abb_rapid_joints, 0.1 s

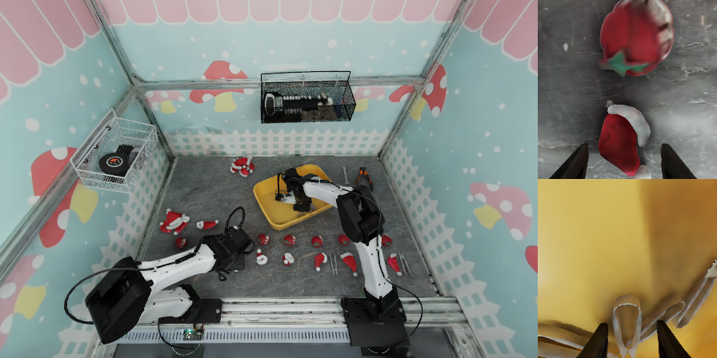R joints 31 128 94 -47 17 -49, 418 -113 23, 29 -19 -94, 93 -17 32, 39. L joints -46 70 30 -39 -12 -48, 161 185 30, 25 2 -97, 8 -100 0, 58. Camera -121 42 884, 63 0 -78, -1 -100 0
T_ROB_R: MoveAbsJ [31.4,128.0,93.9,-46.6,17.0,-48.9], vmax, fine, tool0;
T_ROB_R: g_MoveTo 39.3;
T_ROB_L: MoveAbsJ [-46.3,70.4,29.6,-39.0,-12.0,-48.2], vmax, fine, tool0;
T_ROB_L: g_MoveTo 57.8;

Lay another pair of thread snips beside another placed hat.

T_ROB_R: MoveAbsJ [31.6,128.8,94.1,-46.0,17.2,-48.8], vmax, fine, tool0;
T_ROB_R: g_MoveTo 39.9;
T_ROB_L: MoveAbsJ [-37.1,66.7,35.3,-45.9,-8.5,-27.9], vmax, fine, tool0;
T_ROB_L: g_MoveTo 58.0;
